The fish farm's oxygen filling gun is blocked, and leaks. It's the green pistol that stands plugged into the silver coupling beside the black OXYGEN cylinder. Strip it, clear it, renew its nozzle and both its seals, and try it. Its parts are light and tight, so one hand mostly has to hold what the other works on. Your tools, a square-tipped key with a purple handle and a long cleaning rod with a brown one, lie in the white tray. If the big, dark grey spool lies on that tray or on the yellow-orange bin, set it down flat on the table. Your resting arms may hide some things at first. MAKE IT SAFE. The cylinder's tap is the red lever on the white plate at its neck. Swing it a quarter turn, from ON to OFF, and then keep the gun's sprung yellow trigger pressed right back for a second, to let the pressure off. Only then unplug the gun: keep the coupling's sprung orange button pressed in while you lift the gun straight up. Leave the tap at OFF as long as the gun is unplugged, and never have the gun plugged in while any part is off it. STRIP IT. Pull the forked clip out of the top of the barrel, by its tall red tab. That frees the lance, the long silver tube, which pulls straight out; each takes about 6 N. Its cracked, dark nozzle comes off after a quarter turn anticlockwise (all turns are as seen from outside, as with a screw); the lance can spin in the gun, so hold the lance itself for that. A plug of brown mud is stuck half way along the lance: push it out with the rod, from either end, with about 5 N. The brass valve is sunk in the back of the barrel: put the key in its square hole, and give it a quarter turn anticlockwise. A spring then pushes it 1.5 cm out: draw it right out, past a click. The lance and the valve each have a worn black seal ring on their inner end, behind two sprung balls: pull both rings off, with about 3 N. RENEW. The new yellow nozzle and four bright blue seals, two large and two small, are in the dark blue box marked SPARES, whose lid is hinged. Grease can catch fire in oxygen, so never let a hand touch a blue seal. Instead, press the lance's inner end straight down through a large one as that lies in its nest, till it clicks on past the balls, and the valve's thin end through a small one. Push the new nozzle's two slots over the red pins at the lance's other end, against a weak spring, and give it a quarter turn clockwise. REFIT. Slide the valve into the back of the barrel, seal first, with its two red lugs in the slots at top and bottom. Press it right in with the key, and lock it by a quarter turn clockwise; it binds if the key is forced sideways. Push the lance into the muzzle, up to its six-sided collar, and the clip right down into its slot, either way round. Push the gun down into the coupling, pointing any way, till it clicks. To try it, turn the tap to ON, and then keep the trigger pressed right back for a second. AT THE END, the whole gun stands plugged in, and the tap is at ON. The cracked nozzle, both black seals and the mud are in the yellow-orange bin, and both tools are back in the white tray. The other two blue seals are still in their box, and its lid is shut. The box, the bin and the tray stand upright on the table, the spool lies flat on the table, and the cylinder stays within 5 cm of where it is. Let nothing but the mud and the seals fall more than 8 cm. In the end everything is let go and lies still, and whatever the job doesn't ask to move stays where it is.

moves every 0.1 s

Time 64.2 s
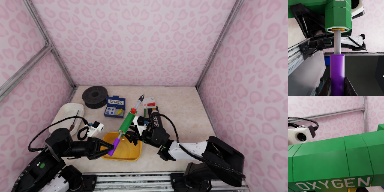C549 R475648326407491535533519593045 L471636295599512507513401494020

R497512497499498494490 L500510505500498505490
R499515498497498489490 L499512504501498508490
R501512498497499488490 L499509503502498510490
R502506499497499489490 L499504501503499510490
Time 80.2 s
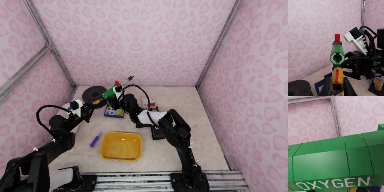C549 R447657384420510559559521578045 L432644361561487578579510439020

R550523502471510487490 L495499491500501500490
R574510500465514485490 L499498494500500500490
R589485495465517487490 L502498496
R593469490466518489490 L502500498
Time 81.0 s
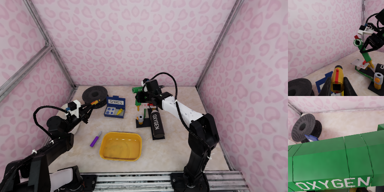C549 R498660387452568555587539529045 L431643360561488578579510439020

R584518470462515486490 L501499498
R583516469464515487490
R580523470465515487490
R578534470465515487490
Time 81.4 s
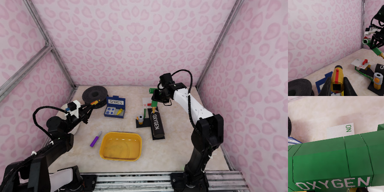C549 R525663386470586541594533500045 L431643359561487578579510439020

R572550469463514486490
R568558467462514487490
R563562466463514487490
R559562467465514488490
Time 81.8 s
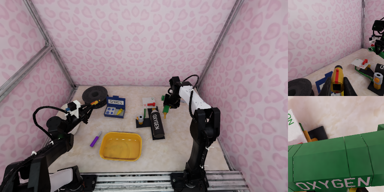C549 R547681383486598516595518475045 L431643359561488578579510440020

R550561473470512490490
R541559479475511492490
R525551482481507495490
R512544484486503497490
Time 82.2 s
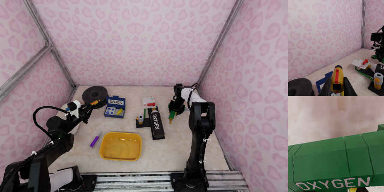C549 R559699382493600500592506462045 L431643359561487578579510440020

R504532482489501499490
R500526476489500500490
R499518472487500499490
R500512469486500499490
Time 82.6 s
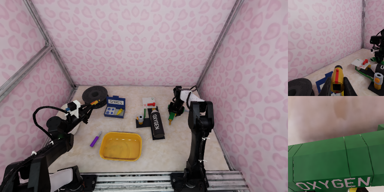C549 R560705383493600501592507461045 L431643359561487578579510440020

R500509469485500499490
R500508469485500499490
R500508469486500499514
R500508470486500499509
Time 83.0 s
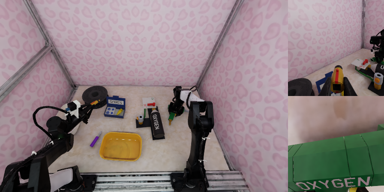C549 R560705383493600501592506461050 L431643359561487578579510440020

R500508470486500500508
R499507470486500500500
R499507470486500500500
R499507471486500500500
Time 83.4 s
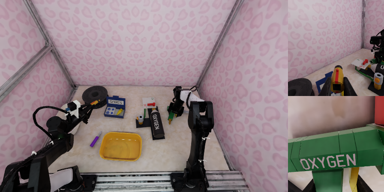C549 R560705382494600499592505461054 L431643359561487578579510440020

R499507473487500500532
R499505477490500500532
R499502484493500500517
R498500492497500500500
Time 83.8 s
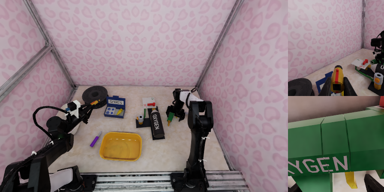C549 R560707376495599489592501461085 L431643359561487578579510440020

R498498499
R499498502
R500498503
R500498503
R500499503
R500499503
R500499503
R500499503
R500499503
R500499503
R500499503
R500499502
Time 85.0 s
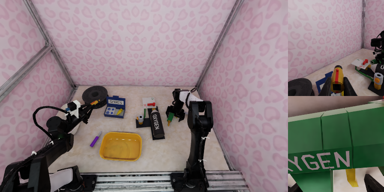C549 R560707376495599488592500461085 L431643359561487578579510440020

R500499502
hold
hold
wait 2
R498487497498500502500 L507510501491501497490
